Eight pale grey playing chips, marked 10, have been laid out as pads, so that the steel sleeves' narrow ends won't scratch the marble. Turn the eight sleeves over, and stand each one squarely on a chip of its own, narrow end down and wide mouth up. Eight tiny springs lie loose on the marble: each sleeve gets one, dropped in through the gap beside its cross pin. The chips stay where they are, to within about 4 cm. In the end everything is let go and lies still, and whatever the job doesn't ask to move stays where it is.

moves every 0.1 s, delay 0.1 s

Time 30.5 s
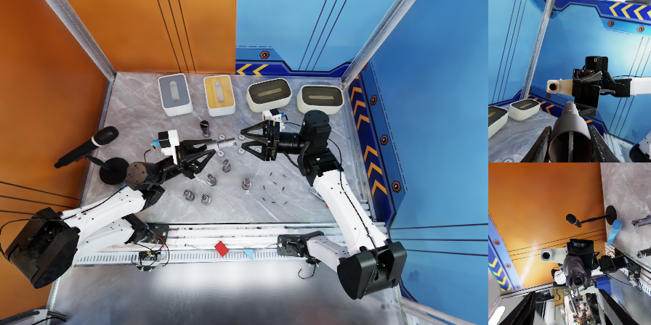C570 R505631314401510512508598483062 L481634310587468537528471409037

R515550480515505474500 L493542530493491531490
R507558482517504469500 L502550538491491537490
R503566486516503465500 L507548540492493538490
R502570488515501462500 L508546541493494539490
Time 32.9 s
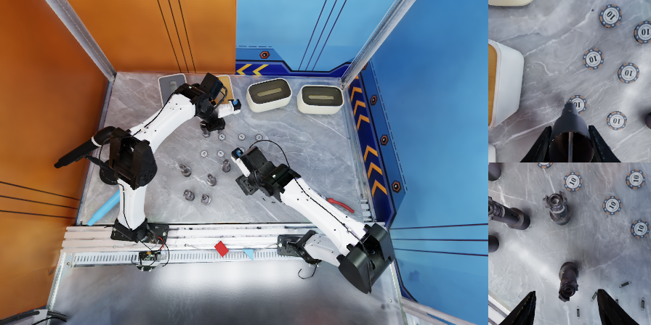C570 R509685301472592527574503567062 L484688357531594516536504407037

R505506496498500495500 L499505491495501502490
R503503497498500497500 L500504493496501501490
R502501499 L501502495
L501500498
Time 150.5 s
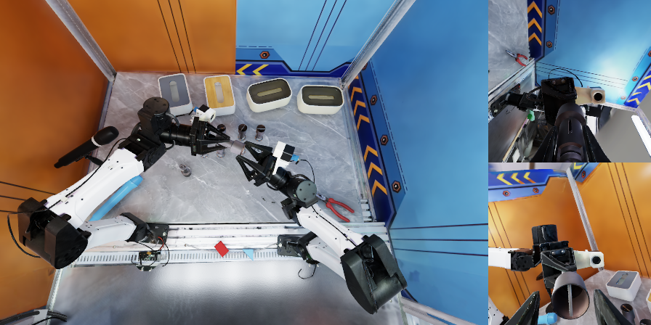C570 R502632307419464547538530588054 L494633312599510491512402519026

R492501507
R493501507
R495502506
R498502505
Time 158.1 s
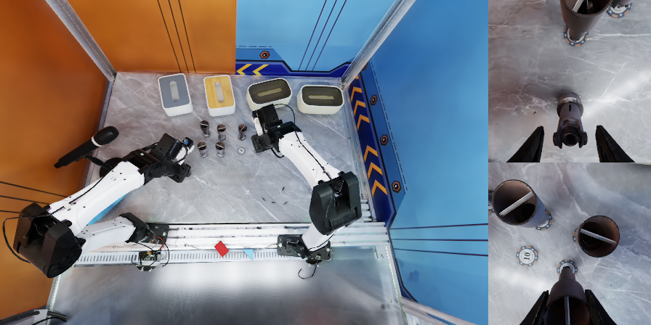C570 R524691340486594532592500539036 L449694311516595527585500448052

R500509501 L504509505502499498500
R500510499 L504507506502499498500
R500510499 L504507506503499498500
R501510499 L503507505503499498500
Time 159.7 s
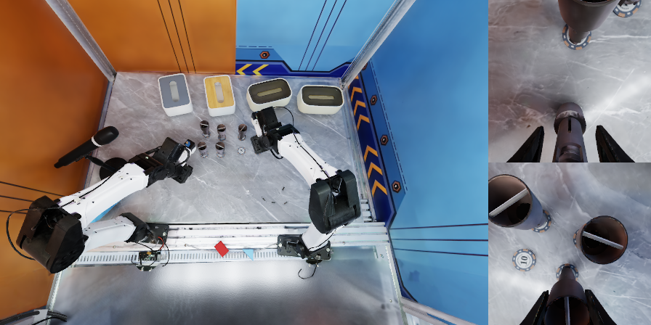C570 R523694340486593533592500539036 L450700313517594529585500448052

hold
R500500499500500500524 L500499500500500500460
R500500499500500500524 L500500500500500500460
R500500499499500499518 L500500500500500500477
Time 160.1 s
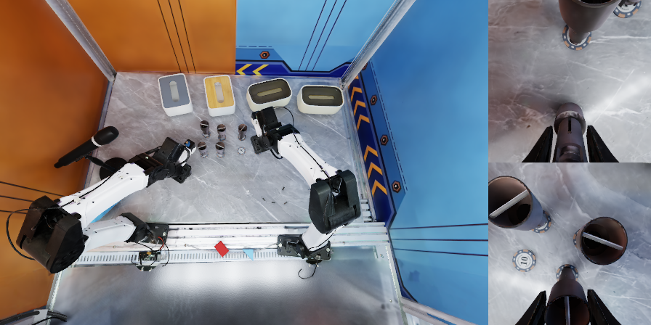C570 R523694341486593534592500539050 L450700313517594529586500448030

R501501496 L500500499500500500487
R502501496 L501500499500500500487
R502501496 L500500499500500500487
R502496496501501501500 L500495499500498496490
R501490497504501504500 L501490499499496492490
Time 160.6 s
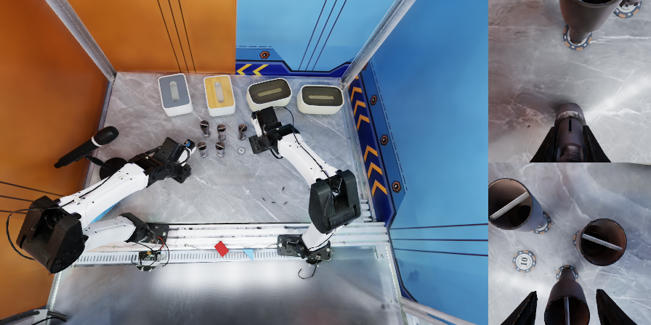C570 R523694341486593534592500539059 L450700313517594530586500449026

R500475495511502511500 L506478498498492483490
R498460494518502518500 L511466498498488474490
R494447491524502525500 L520455500497486466490
R491441492527501529500 L528449501496485462490
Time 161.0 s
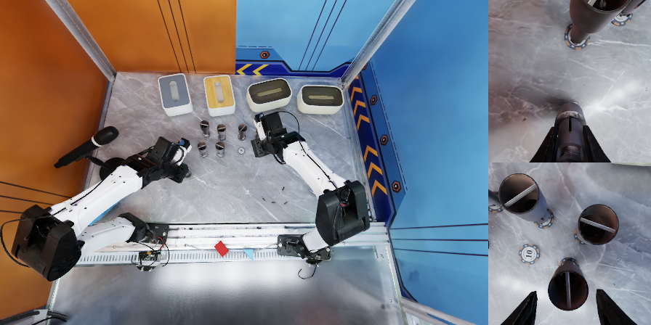C570 R524689337480589541592504538059 L450696311527592529589488457026

R487442489528499530500 L535448501493487460490
R484444486527497531500 L539446501492488458490
R482445483527495531500 L542440504491490456490
R482443481528494532500 L544433507491492454490
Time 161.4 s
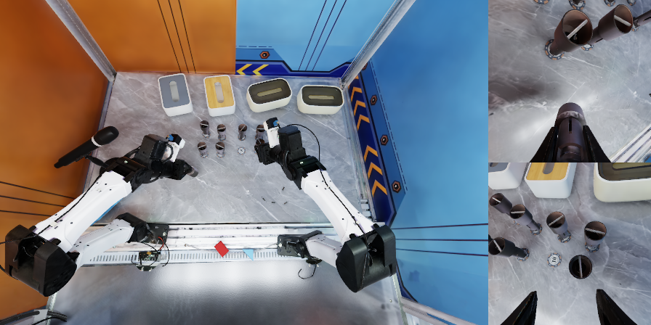C570 R524675330459569560590519540059 L456687310550582528586456475026

R482441478528492532500 L546428507490495454490
R482439475529491532500 L548424507489498453490
R483437473529489531500 L550417506488503453490
R483437470529487531500 L550413507487506454490
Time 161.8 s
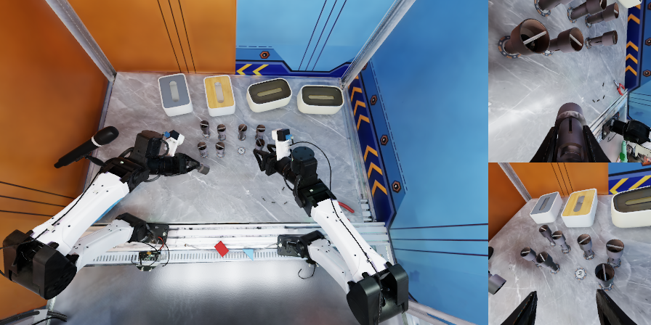C570 R521663321440539570580533550059 L466676310574563523566425495026

R482435468530485530500 L550409506485511456490
R482435465530484529500 L550407504484515458490
R480434465531483527500 L549405500485520461490
R477433463531482526500 L548404495485524464490
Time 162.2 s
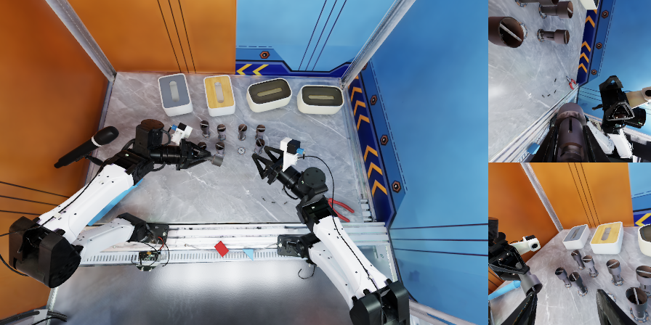C570 R517650313427505568564540565059 L479661313592538512536408515026

R475442471529484522500 L541411492493521473490
R475453480525486519500 L532420491500516480490
R482467488520490515500 L521434490506510486490
R489474490516493512500 L513448493508507490490
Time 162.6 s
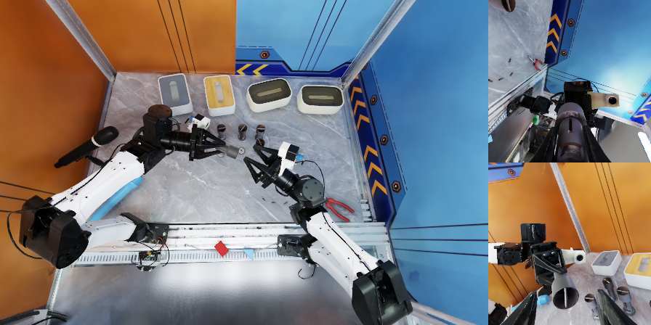C570 R508640308419479555546536581059 L491644314598518496518405526026

R497474488514496509500 L508463495508505492490
R500477488511497507500 L505469497508505493490
R501482489508498505500 L503473497508504493490
R500488492506498503500 L503473498509504493490
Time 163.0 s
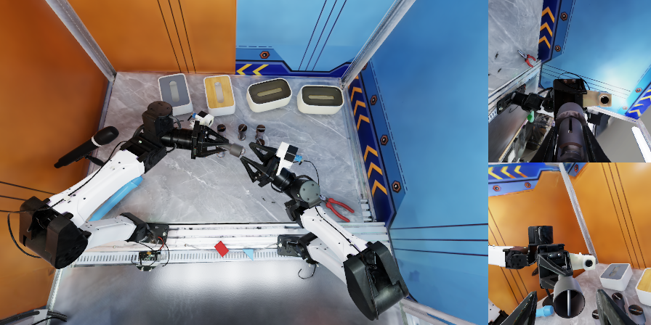C570 R506635307420468550541532585059 L493640313599515494516405527026

R500492493504498502500 L503472497510504493490
R500493494504498502500 L503472497510504493490
R499495495503498501500 L503474497510504494490
R499498496 L502480497508503495490
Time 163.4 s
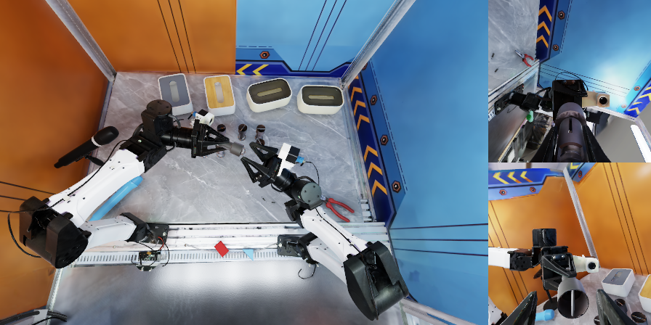C570 R507633306420465549540529587059 L493637313599513493515404525026

R499501498 L501489498505502497490
R499502500 L500497499503501499490
R500503501
R500503501
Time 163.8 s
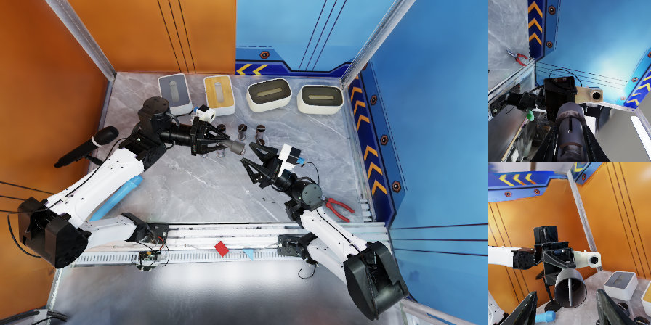C570 R506632305420464547539528588059 L494633313599510491512403519026

R500503501
R500502501
R500502501
R500502501
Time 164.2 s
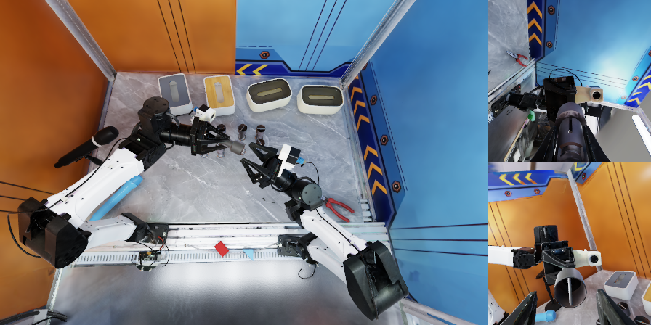C570 R506632305419464547538528588059 L494633313599510491512402518026

R500502501
R500502501
R500502501
R500502501
R500502501
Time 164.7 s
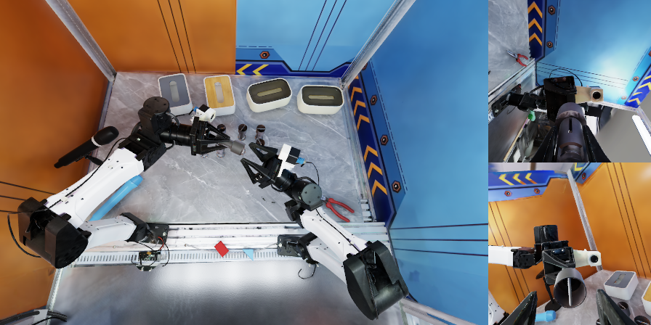C570 R506632305419464547538528588059 L494633313599510491512402518026

hold
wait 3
R495500504499500500494
R491499506500500500494
R488498508
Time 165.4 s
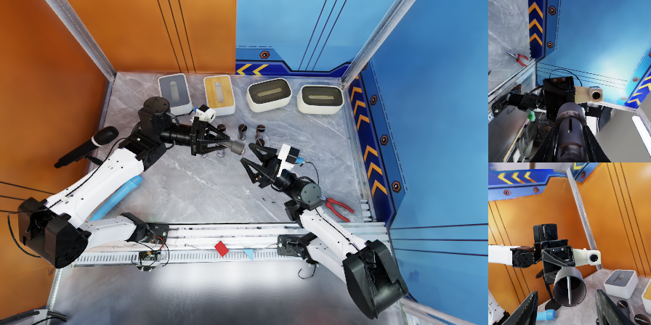C570 R505634306419465547538529588056 L494633313599511491512402519026

R492492507
R494485506504502502500
R495483506505502503500
R493485506505502502500
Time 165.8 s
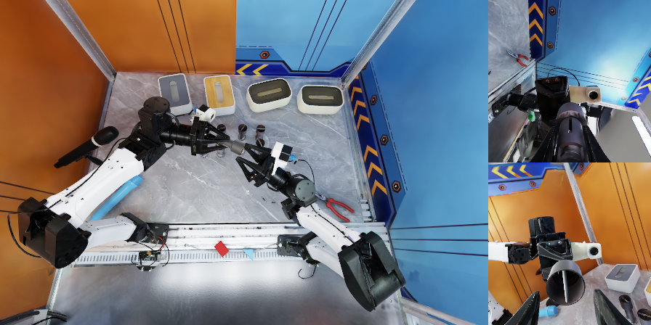C570 R502636307418468547538531587054 L494633313599511491512402519026

R493486507505502502500
R493484506506502502500
R495483505506502503500
R498483503506502503500
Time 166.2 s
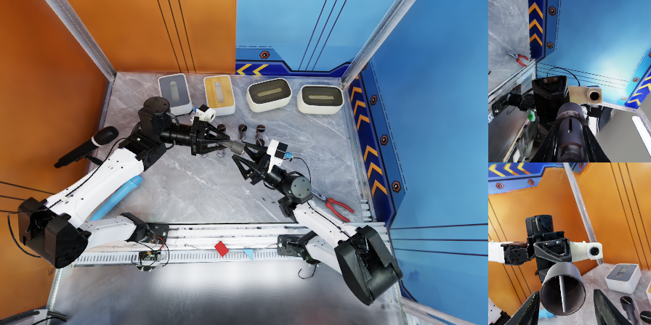C570 R500637309418469547538532587054 L494633313599511491512402519026

R500483501506502503500
R501482500506501503500
R501482500506501503500
R501482500506501503500
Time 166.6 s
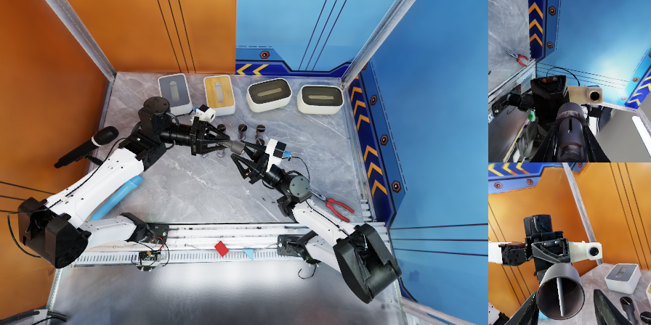C570 R499637309418468548538532587054 L494633313599511491512402519026

R501485500506501502500
R501490500504501501500
R501496500
hold
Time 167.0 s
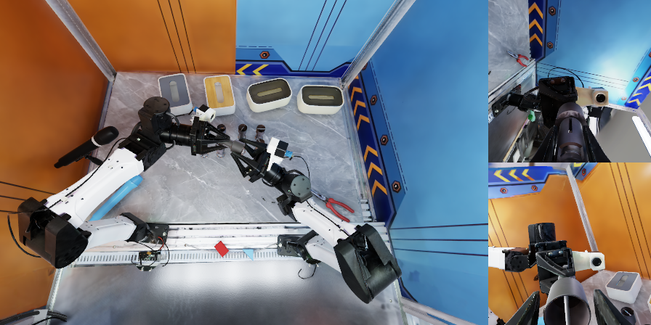C570 R499633310419464547538528588054 L494633313599511491512402519026

hold
hold
R500500500500500500470
R500500500500500500470
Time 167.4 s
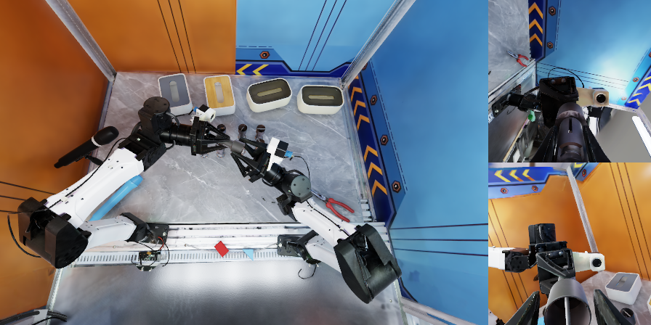C570 R499633310419464547538528588047 L494633313599511491512402519026

R500500500500500500484
R500500500500500500488
R500500500500500500488
R500500500500500500488
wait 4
L499500500500500500535
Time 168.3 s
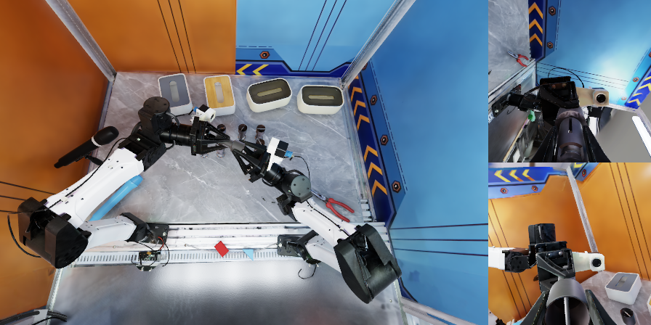C570 R499633310419464547539528588036 L494633313599511491512402519026

R501500499 L499500500500500500535
L499501500499500500524
R502494497 L499508499497500502500
R503494497502500502490 L499509499497500502500
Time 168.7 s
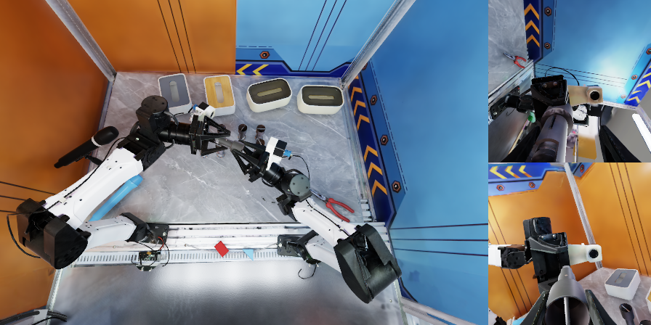C570 R499634310419467548539530587036 L494631313599509492511402516060

R503494497502500502490 L498509499497500502500
R507494495 L494508500497500502500
R510495493 L490508501497500502500
R524501490 L474506503498500502500
R536507489 L459505506499499502500
R533520499497503494490 L454509505508492505500
R521529508491505486490 L458514500516487509500
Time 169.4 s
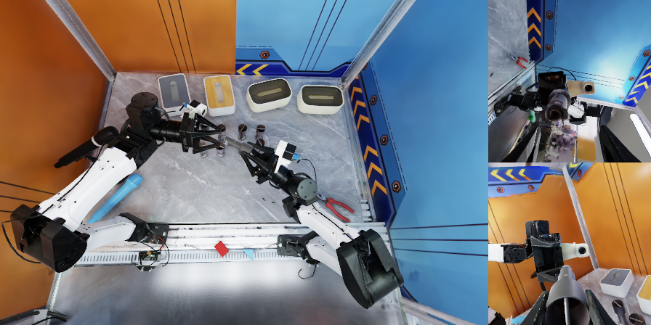C570 R507637310420467550542529586037 L486630315599510495511402515060

R506532515487506479490 L465523496520485514500
R499539521483507473490 L467534500521482518500
R495545529481508469490 L468544506521481522500
R494547532480508466490 L468549509520481526500
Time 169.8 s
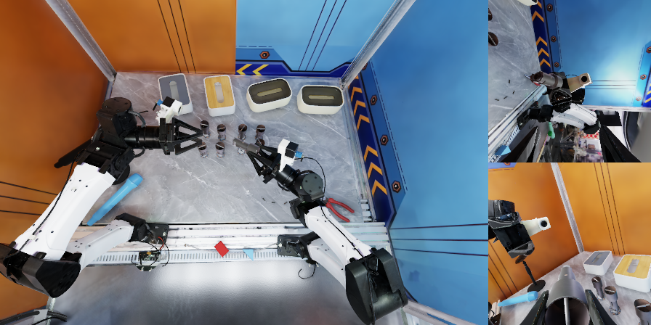C570 R510645314420487558553529580036 L475629312598517513518402492060

R495549532480508465490 L468549509520482529500
R495550530479506464490 L467548509521483531500
R494552527479503463490 L466549507520485533500
R496551525479501463490 L466549507519487535500
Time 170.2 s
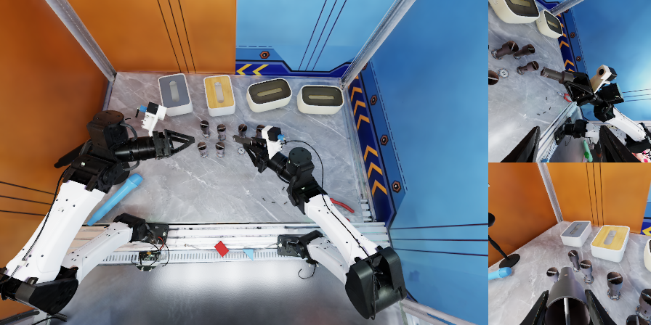C570 R508656324426523563567522570036 L467636313588532534542413474060

R497548521480499464490 L467549506517489537500
R497545519480497465490 L466549505516491539500
R498544515479494466490 L467548503514493541500
R498543513478492466490 L466547503513494542500
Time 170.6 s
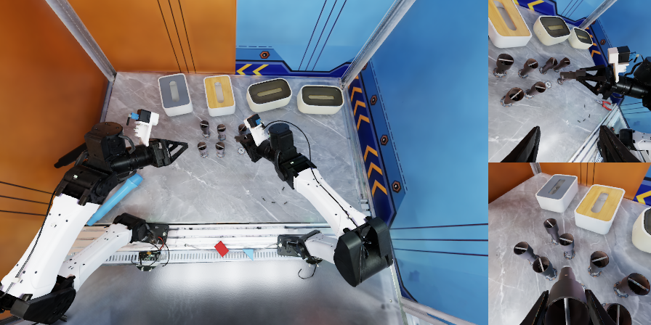C570 R506670334442559556574510567036 L458644313571547552568437463060

R500543508478490468490 L466546503511495543500
R502544503477489469490 L464545502510496543500
R504541494477489473490 L466541502507497539500
R506537488478489476490 L468537501505498536500
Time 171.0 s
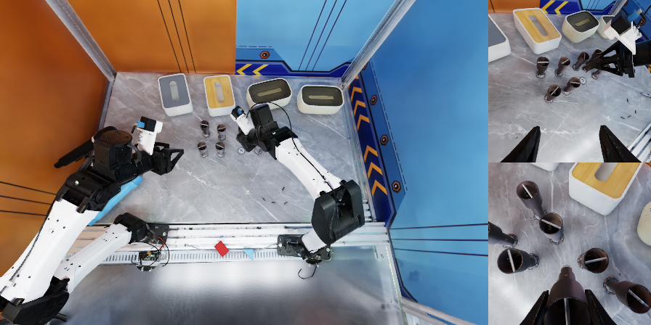C570 R504681343460582541570499571036 L452651313551561561586470458060

R507528482482491482490 L474531501503498528500
R506520480485493487490 L479527500501498523500
R505511481488495492490 L484523499498498516500
R503506484491497495490 L488520498497498512500
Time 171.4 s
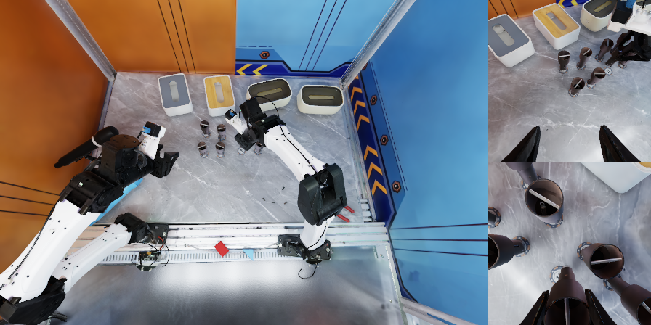C570 R505689342472592528565496576036 L447656314537566565590493457060

R502503486493497497490 L490518498496499509500
R501503487493498498490 L492517498496499507500
R500503488494498498490 L493517498496499506500
R500503488494498498490 L494517498496499506500
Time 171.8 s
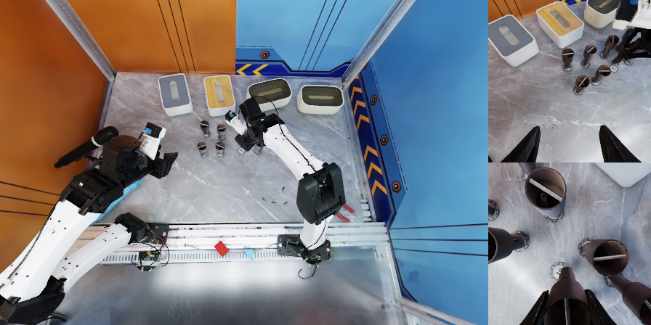C570 R506690341474593526564496577036 L446656314534567566590496457060

R500503489494499499490 L495515498496499505500
R500504491495499499490 L496511499497499504500
R500503493496499500490 L498505499
R499502496 L499503500
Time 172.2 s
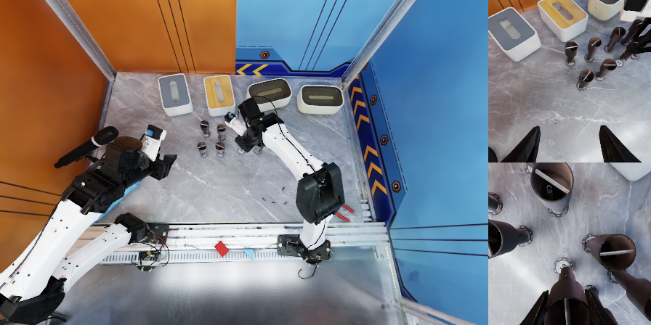C570 R506690339476595522563498578036 L444659313531570565591499458060

R499500498
hold
hold
hold
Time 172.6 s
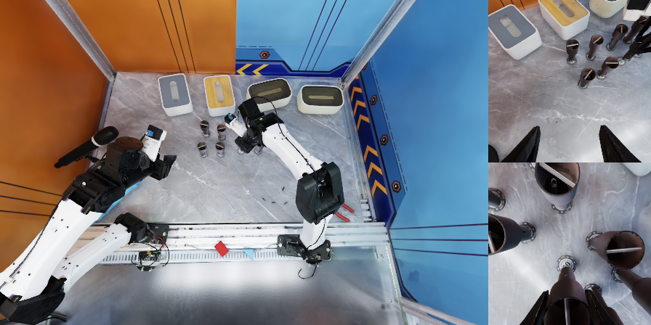C570 R506690338475595520562500578036 L444660313530571564591500458060

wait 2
R499503502
R497506503502501500490
R496508503
R496511503
R498514501
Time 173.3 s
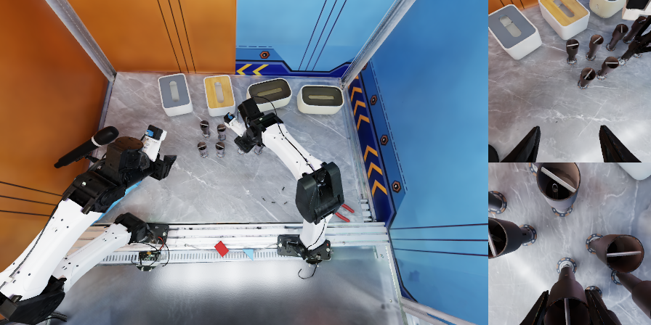C570 R505690339474594521562499579036 L444660313530571564591500458060

R500517500
R501516498
R501514498
R501511498
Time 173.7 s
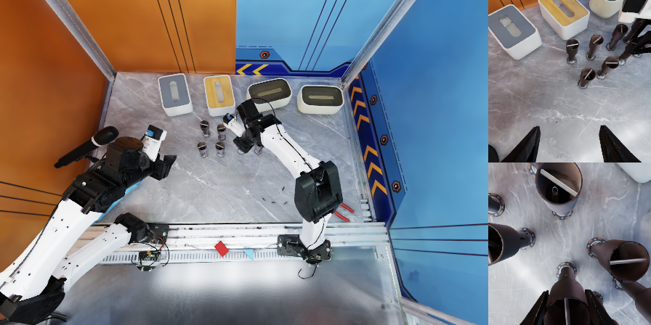C570 R504692340474594521562499579036 L444660313530571564591500458060

R501509498
R502509498
R502510497
R502508497
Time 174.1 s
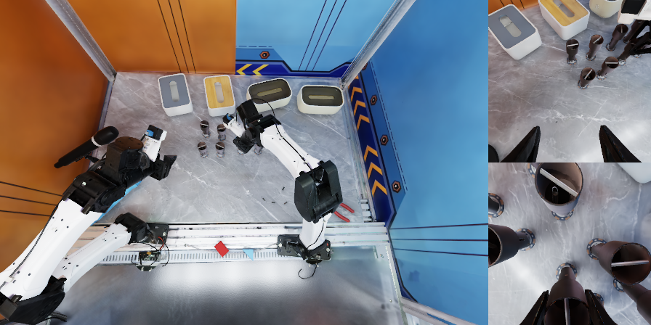C570 R504693340474594522562499579036 L444660313530571564591500458060

R502505499
R501502501
R501500502
hold
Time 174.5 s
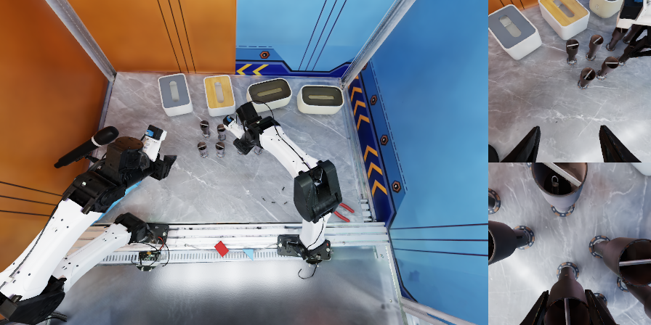C570 R504695339475594521562499578036 L444660313530571564591500458060

hold
hold
hold
R501500499500499501524
R501500499500499501524
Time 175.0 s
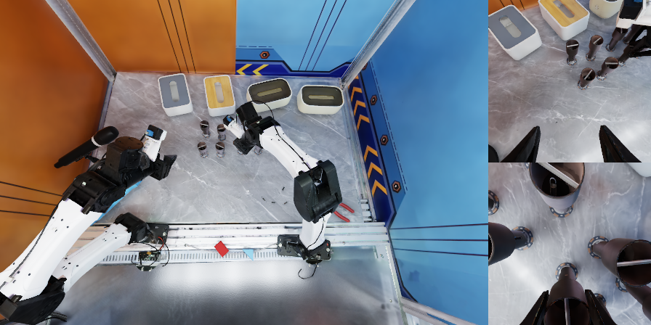C570 R504695339475594522563498578039 L444660313530571564591500458060

R501500499500499500518
R502500496
R502495495
R503490495
